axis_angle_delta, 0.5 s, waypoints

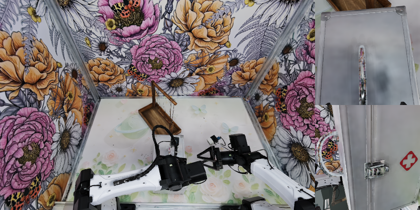R 202 -113 157, 4 94 -34, -2 -34 -94, 92. L 175 38 227, 64 1 -77, -7 -99 -8, 64. Camera -71 75 892, 64 3 -77, 2 -100 -3

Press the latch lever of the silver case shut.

right position: -0.3 -0.3 -0.2; rotation: -0.14 0.96 -0.24 1.1; gripper: 9.3
left position: -0.4 1.4 5.4; rotation: -0.70 -0.63 0.33 6.3; gripper: 9.4
